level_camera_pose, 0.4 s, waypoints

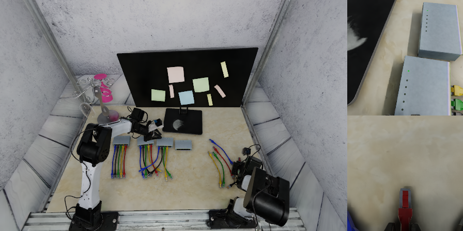R 360 863 414, 18 67 72, 97 0 -25, 12. L -90 821 576, 77 63 9, 13 -2 -99, 14. Camera 877, 0 74 67, 100 1 0
R590716353518567572597500475012 L477705394577563509513498401014

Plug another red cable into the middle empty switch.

R589712353518568571597501475000
